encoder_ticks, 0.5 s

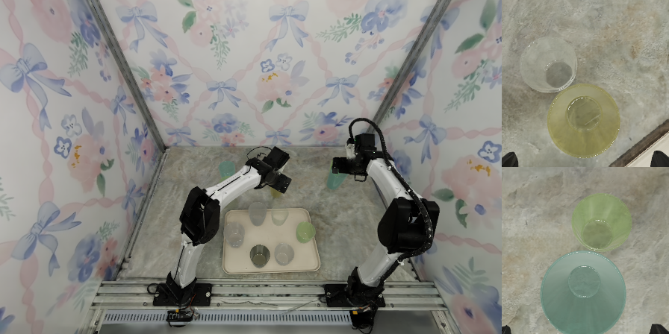R joints -5 102 88 -43 0 0, 456 -345 166, 53 -4 -84, -9 -100 -1, 91. L joints -42 121 108 -44 -5 -6, 410 -46 139, 45 -31 -84, -57 -82 0, 91. Camera -123 58 873, 64 1 -77, 1 -100 0
1991,3207,3053,1557,2044,2042,91,1570,3423,3280,1550,1991,1981,91

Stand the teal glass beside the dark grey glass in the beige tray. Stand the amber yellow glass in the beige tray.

1991,3207,3054,1555,2047,2043,92,1576,3468,3336,1518,1995,1970,92
